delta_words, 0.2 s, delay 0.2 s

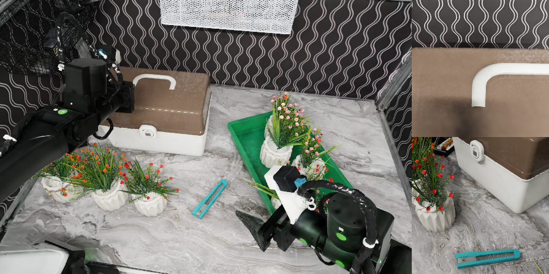R 104 477 223, -66 37 66, 71 0 70, 100. L -210 455 518, 10 42 90, 99 -1 -11, 41. Camera 720, 0 79 62, 100 0 0

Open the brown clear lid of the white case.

R tipaway 0 open 1 L left 2 up 4 away 14 tipnear 1 cw 2 tipleft 1 close 1
